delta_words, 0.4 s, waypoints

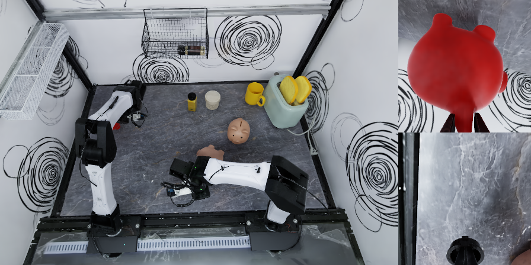R -12 845 228, -7 100 1, -24 -3 97, 1. L -397 779 545, -76 63 13, 7 29 -95, 21. Camera 915, 0 86 51, 100 0 0

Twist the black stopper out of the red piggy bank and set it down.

R right 20 down 37 near 6 tipnear 1 cw 1 tipright 4 close 1 L left 9 down 16 away 1 tipleft 6 close 21
